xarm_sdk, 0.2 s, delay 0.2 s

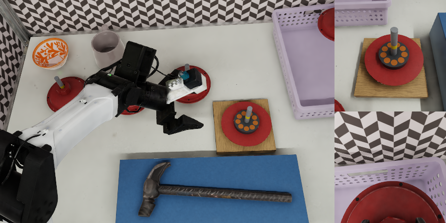R 652 -369 150, 76 1 -65, 1 -100 0, 38. L 374 16 146, 7 -81 -58, -100 -10 1, 90. Camera -3 -6 847, 46 11 -88, 6 -99 -10
right.set_servo_cartesian([652.3, -369.4, 150.1, 179.7, -49.3, 0.9])
right.set_gripper_position(341)
left.set_servo_cartesian([374.2, 15.6, 146.4, 178.8, -54.4, -83.4])
left.set_gripper_position(814)

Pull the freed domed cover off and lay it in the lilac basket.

right.set_servo_cartesian([656.4, -374.8, 97.0, 180.2, -49.7, -0.7])
right.set_gripper_position(0)
left.set_servo_cartesian([379.4, -25.8, 114.6, 178.9, -54.5, -83.5])
left.set_gripper_position(819)
